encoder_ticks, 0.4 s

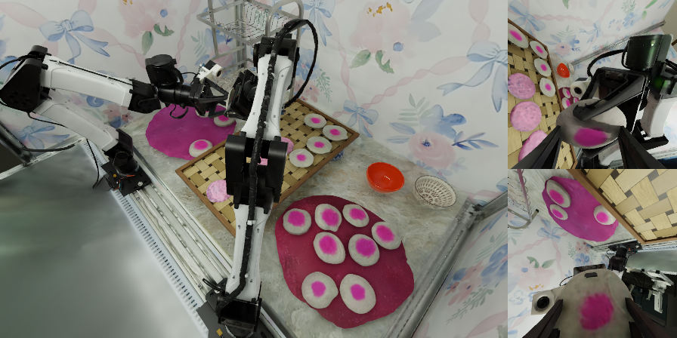R joints 37 127 140 -83 -47 91, 300 76 264, -26 73 -64, -76 -56 -33, 67. L joints -22 64 31 33 33 -65, 296 85 266, 57 -82 -1, -33 -24 91, 67. Camera -20 -375 672, 41 46 -79, 74 -67 0
2470,3491,3645,1102,1509,3082,67,1800,2772,2396,2420,2421,1313,67

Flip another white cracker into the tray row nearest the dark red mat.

2470,3507,3675,1080,1503,3077,54,1798,2766,2391,2413,2415,1311,54
